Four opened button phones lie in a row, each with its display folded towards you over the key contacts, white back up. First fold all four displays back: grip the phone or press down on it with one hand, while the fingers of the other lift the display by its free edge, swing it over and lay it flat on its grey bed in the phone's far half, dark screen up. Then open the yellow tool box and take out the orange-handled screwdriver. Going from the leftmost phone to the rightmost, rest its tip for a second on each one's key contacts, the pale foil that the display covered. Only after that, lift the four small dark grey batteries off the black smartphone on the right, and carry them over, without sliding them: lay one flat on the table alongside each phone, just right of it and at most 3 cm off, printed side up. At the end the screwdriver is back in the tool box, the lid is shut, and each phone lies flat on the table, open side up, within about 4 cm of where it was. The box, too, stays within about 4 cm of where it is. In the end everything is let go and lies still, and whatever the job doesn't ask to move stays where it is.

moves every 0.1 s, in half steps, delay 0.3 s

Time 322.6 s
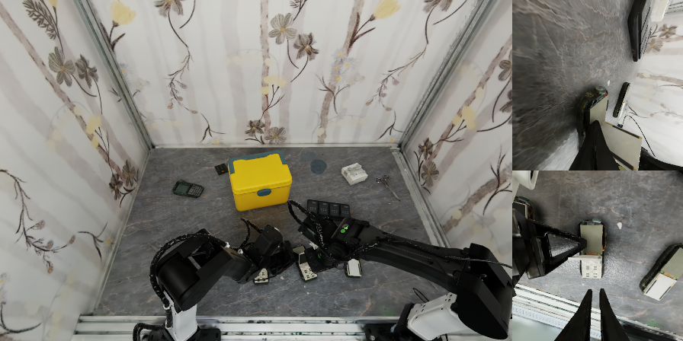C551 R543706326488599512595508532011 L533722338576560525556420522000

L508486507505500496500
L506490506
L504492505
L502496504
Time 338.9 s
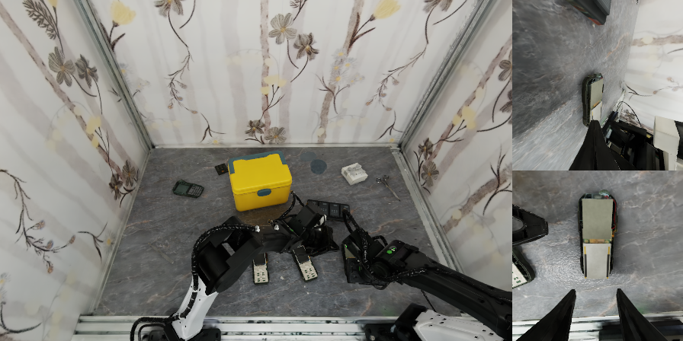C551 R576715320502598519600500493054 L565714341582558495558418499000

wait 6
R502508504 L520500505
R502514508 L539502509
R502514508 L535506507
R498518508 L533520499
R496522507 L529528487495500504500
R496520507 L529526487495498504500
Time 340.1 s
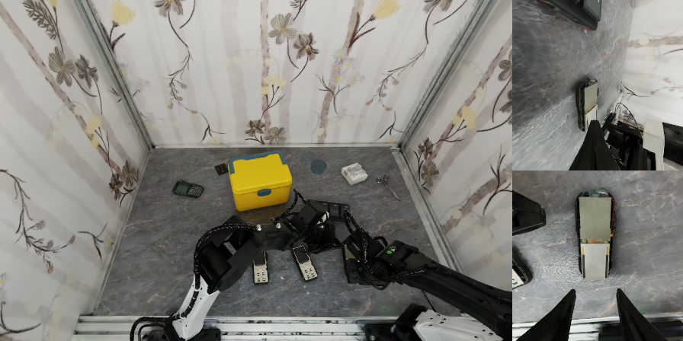C551 R576716320502598519600499492054 L568712344583556496556417497000

R496516507 L523526488
R495510509 L519526492498496503500
R495510509 L518526497
R497508505 L514522497
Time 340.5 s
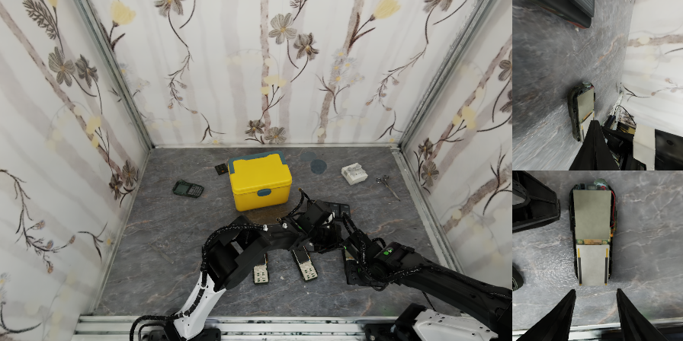C551 R577719320503598518600499492054 L573713343583556494556417497000

R497508505 L514522497
R497508505 L514520497
R495508504 L513520498
R496506502 L511520497
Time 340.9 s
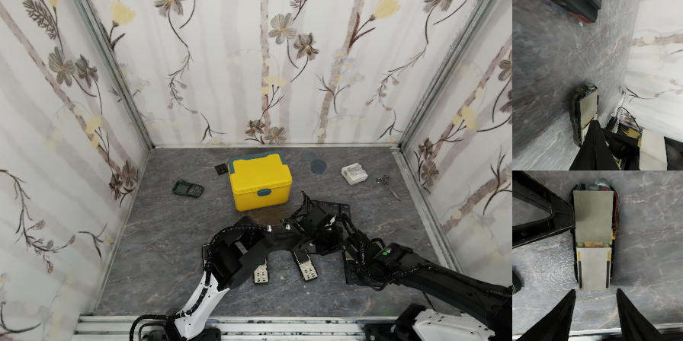C551 R577720321502598519600499492054 L574716343582557494557418498000

R496506502 L511518497
R496504502 L511512497
R496504502 L509510496
R497502501 L509508496
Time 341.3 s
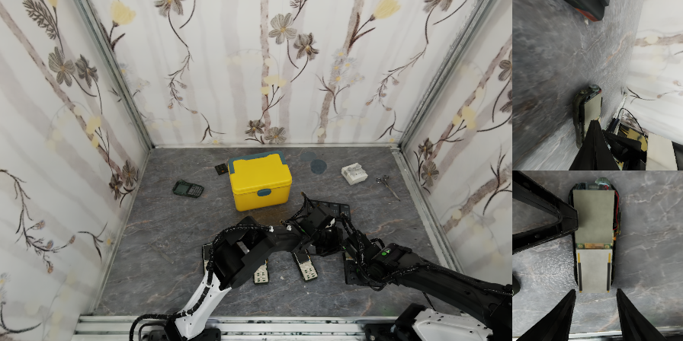C551 R576721321502598519600499492054 L574718343582557494557418498000

L509508496
L508510495
L507508497
L503506499
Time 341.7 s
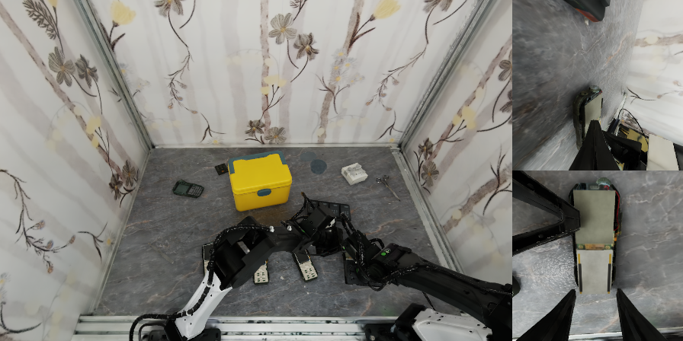C551 R576721321502598519600499492054 L575719343582557494557418498000

hold
hold
hold
hold
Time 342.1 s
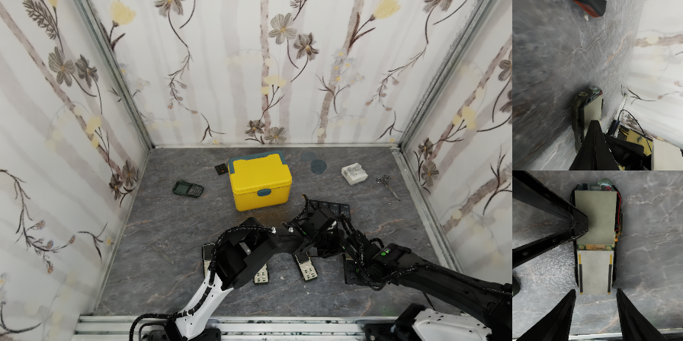C551 R576722321502598519600499493054 L576720342582557495557418498000

hold
L498502499
hold
L498502499
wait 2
R502500501498502499495
R502500501498500499495
R500500500500500500495
R499498502500500500495
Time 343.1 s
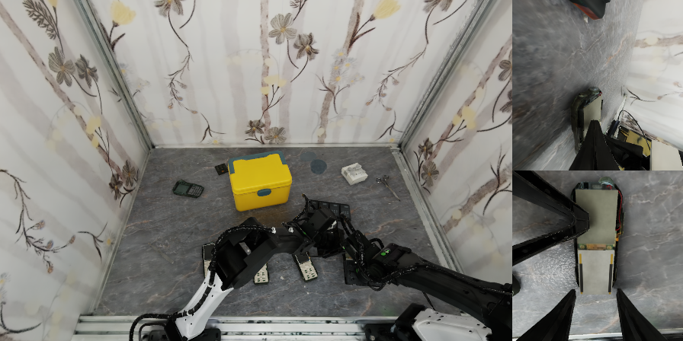C551 R576722321502598519600500493053 L576720342582557495557418498000

R499498502500500500495
R499498502502500501495
R498496503502500501495
R498498503502500501495
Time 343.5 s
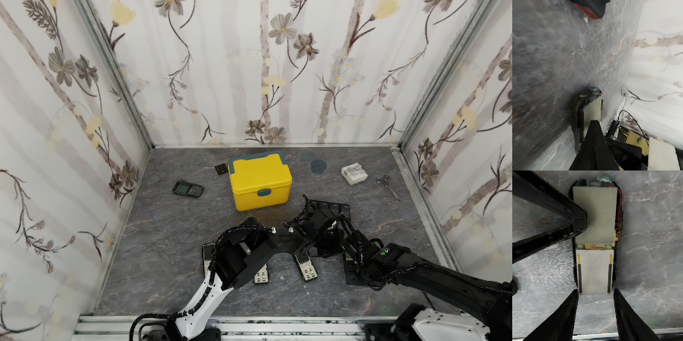C551 R576722321502598518600499492046 L576720342582557495557418498000

R499498502500500500495
R499498502500500500495
R499498502502500501495
R498498503502500501495
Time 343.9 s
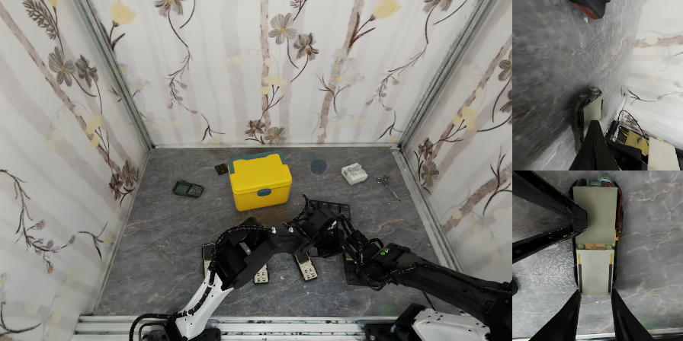C551 R576722321502598518600499493040 L576720342582557495557418498000

R498498503502500501509
hold
hold
hold
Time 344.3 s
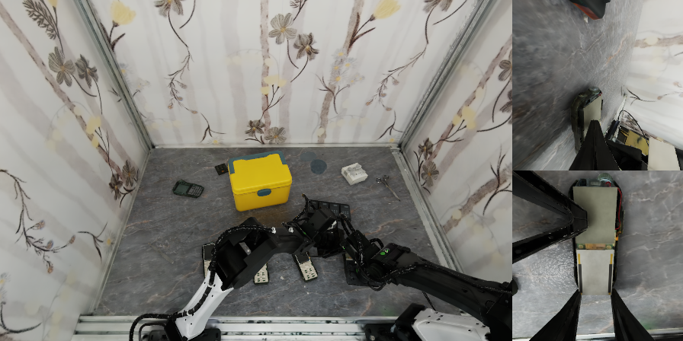C551 R576722321502598518600499493039 L576720342582557495557418498000

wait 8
L498512499500500500508
L496524500
L496532500
L495534501
L496528500
L494526499
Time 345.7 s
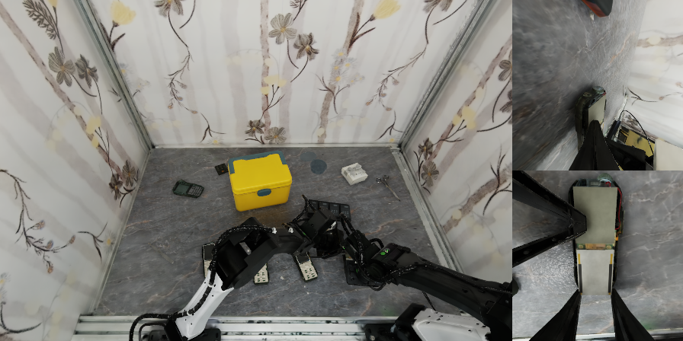C551 R576722321502598518600499493040 L575721342582557495557418499000

L493526496
L492526498497500505500
R500498500 L492526498497500505500
R500496500 L493526496497500505500
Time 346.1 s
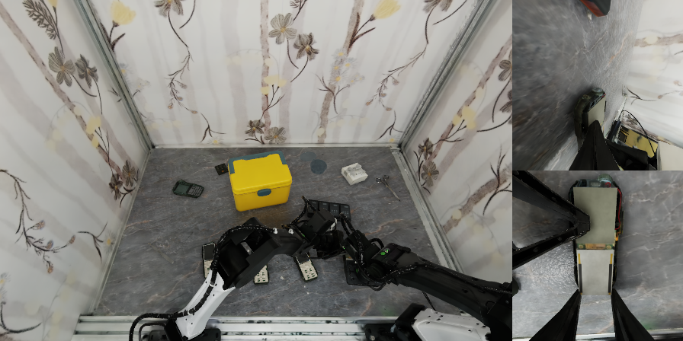C551 R576722321502598518600499493040 L576722342583555495555416497000

R500494500 L490526497496500507500
R500494500 L490526497496500507500
R499490502 L490526497498500508500
R499486502 L490524497498498508500
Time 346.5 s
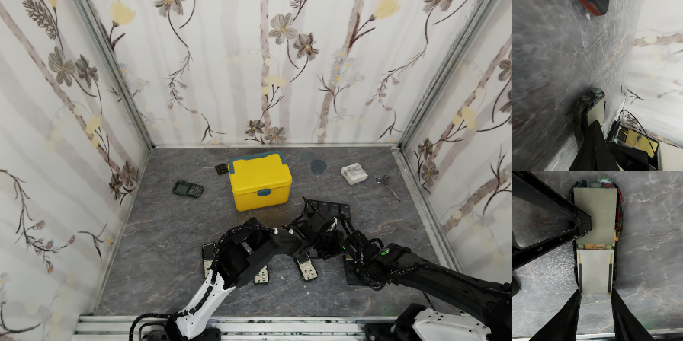C551 R576722321502598519600500493040 L576722342584554495554416497000

R500480504 L491524495497498510500
R501474505 L490524497497498510500
R501468510 L489522498498498508500
R501464514 L491520499498498508500
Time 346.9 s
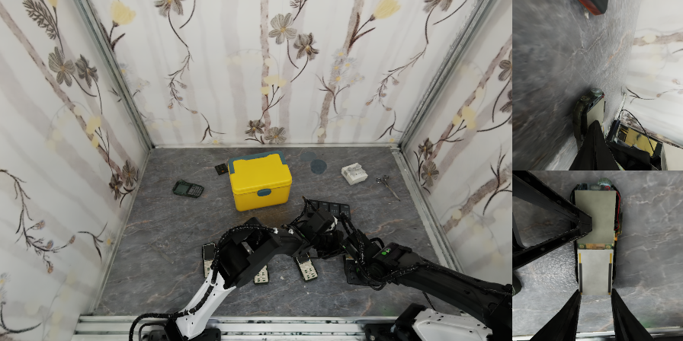C551 R576721321502598519600500492040 L576722342584553495553415496000

R502464520498500499500 L492520498496498507500
R502464524 L492520498496498507500
R503468530 L492520498496498507500
R503474530 L490520497496498507500
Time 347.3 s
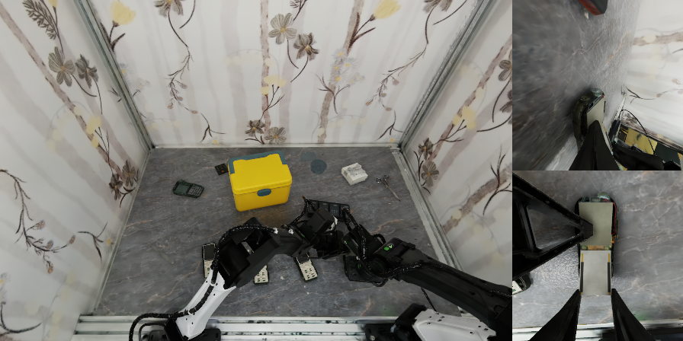C551 R576717322501598518600500492040 L576722342584553495553415496000

R502482532495498497500 L490520497496498507500
R501484533 L490520497496498507500
R501490526 L491520495496498507500
R501494526498498499500 L491520495496498507500
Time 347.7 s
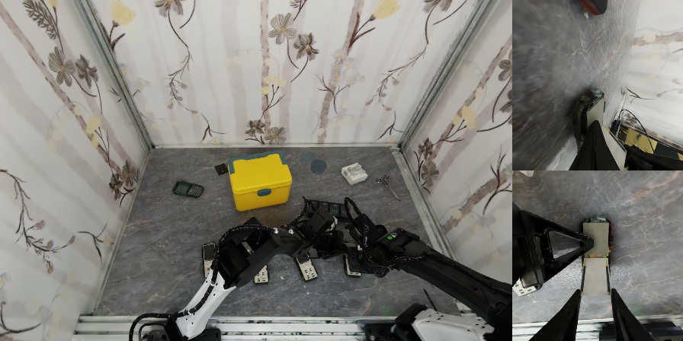C551 R577711327501598518600500492040 L576722342584553495553415496000

R500498523 L491520495496498507500
R501498526 L490520497496498507500
R499500521 L492520498496498507500
R499502521 L492520498496498507500
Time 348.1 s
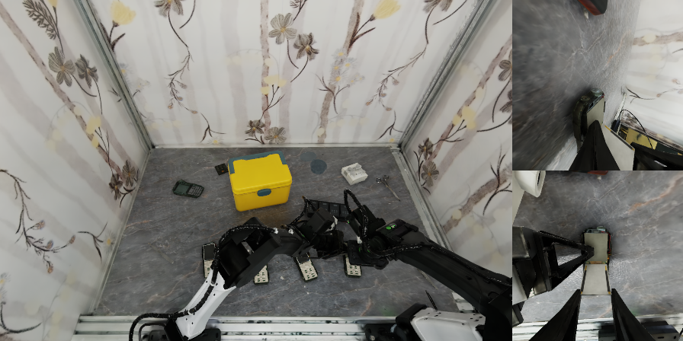C551 R577709331501599517600500492040 L576722342584553495553415496000

R499504521498500499500 L491520495496498507500
R500506523 L491520495496498507500
R500506519 L491520495496498507500
R499506513 L490520497496498507500
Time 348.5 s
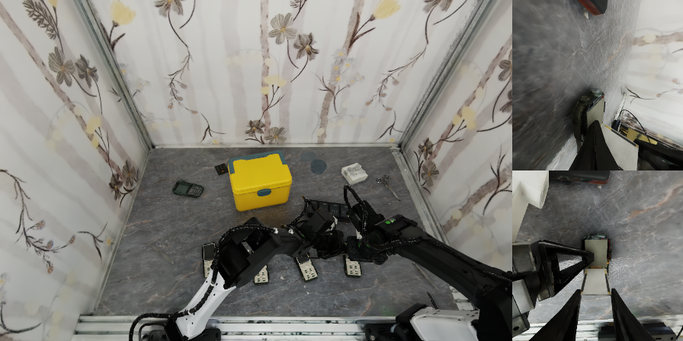C551 R577709334501599516600500492040 L576722342584553495553415496000

R499506509 L490520497498498508500
R498506508 L490520497496498507500
R498506508 L490520497496498507500
R498506508 L492520498496498507500
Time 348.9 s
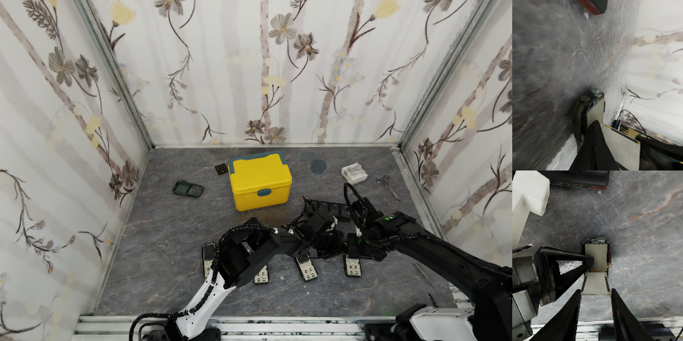C551 R577709335501599516600500492040 L576722342584553495553415496000

R499506506 L491520495496498507500
R498506503 L491520495496498507500
R499506502 L490520497496498507500
R499506502 L492520498496498507500
R498504499 L491520495496498507500
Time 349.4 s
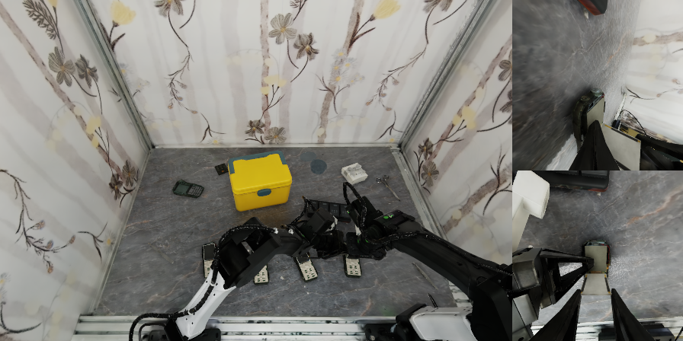C551 R577709336502599516600499492040 L576722342584553495553415496000

R498504496 L491520495496498507500
R499504495 L491520495496498507500
R500504493 L490520497496498507500
R500504493 L492520498496498507500
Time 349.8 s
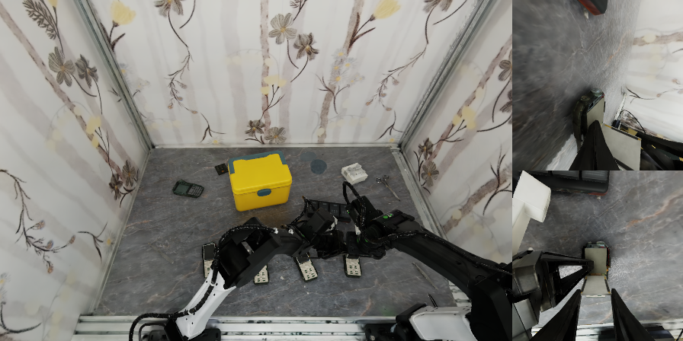C551 R577709337502599517600499492040 L576722342584553495553415496000

R501504494 L490520497496498507500
R501504494 L491520495496498507500
R501504494496500500514 L491520495496498507490
R500504493496500500511 L491522495496498507500
R502482492496500500505 L490522497496498507500
R505458491 L490522497496498507500
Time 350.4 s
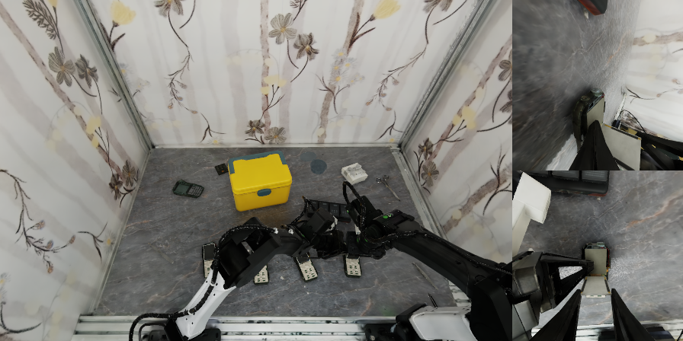C551 R577709337502599517600499492042 L576722342584553495553415496000

R511446493 L498496499498498508500
R516442493 L506476501498498508500
R518454490 L506472501496498507500
R527468479500500500500 L504474505
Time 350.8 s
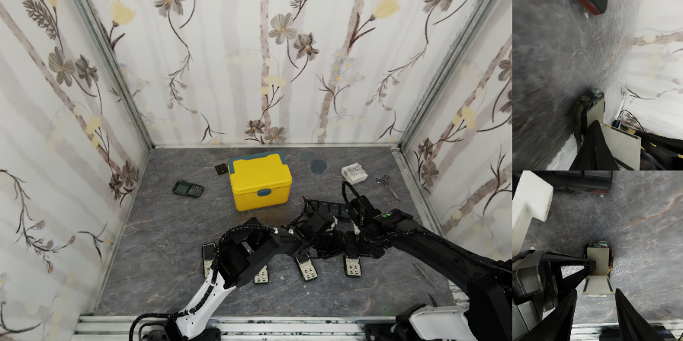C551 R576709337501599515600500492051 L576722342584553494553415496000

R531476472 L502478504
R525482466501498503500 L504476505
R517492456500498504500 L504474505
R511500455 L504474505
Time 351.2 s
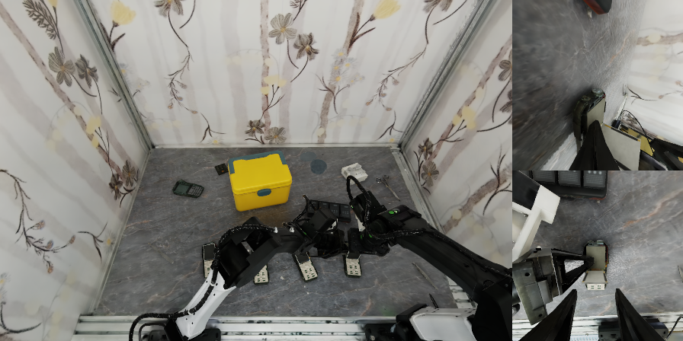C551 R578704337500599516600501491051 L576722342582556493556417498000

R506502462498498503460 L504474505
R502500469498498503460 L504476505
R501500470498498503478 L504476505
R503498476 L504476505
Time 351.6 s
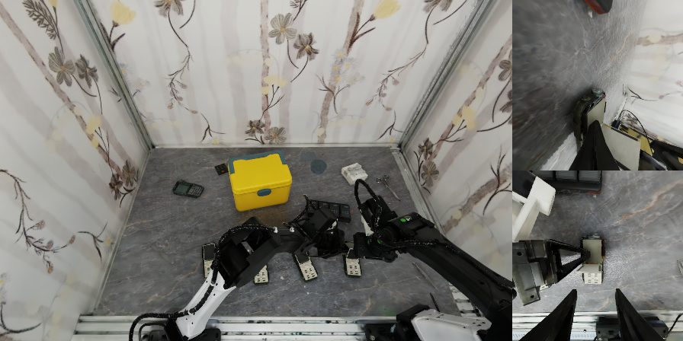C551 R580703333497598518600505491041 L576722342582557493557418498000

R499500478500500504500 L504478505
R495502481501500505500 L505480503
R496500484 L508480502503500495500
R496496491 L508480502503500495500
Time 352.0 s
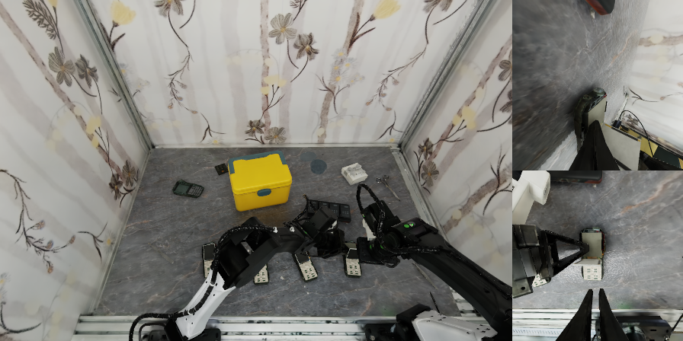C551 R580704330495598517599507492010 L576722342581558493558419499000

R498492496 L508480502504500493500
R498494496 L508480502504502493500
R500494496 L508482502504502493500
R500494496 L508482502504502493500
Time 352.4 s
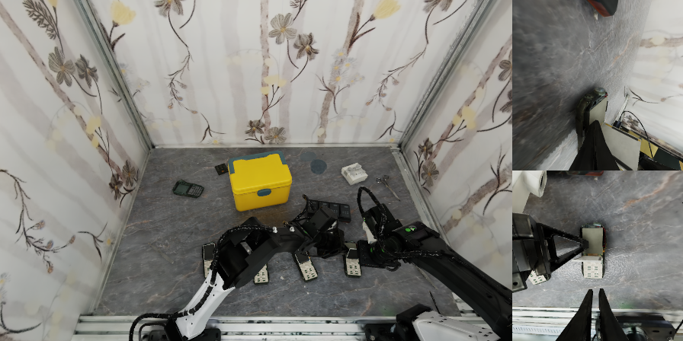C551 R580705328493598517599508492010 L576722342580559494559419500000

R500494496 L508482502504502493500
R501496494 L508482502504502493500
R503500495 L508484502504502493500
R503500495 L508484502503502495500
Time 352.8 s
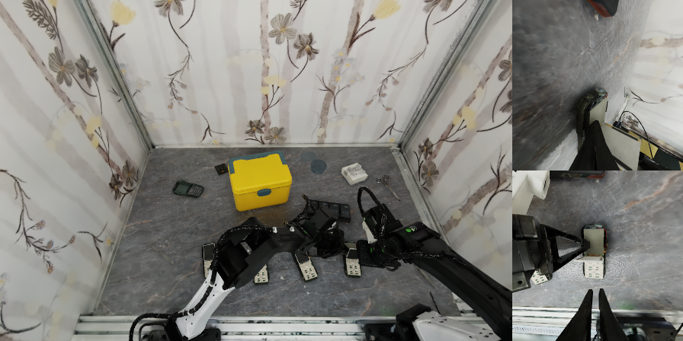C551 R580704328492598518599509492010 L575722342580559494559420500000

R502500497 L506486501503502495500
L504490500
L504492500
L503496499
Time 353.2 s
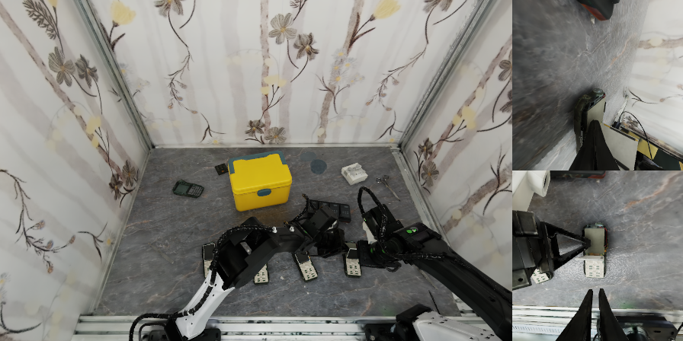C551 R579704328492598518599509492010 L576721343581559495559419500000

hold
hold
R492504502501500505500 L499482497
R485510502503500511500 L498466496
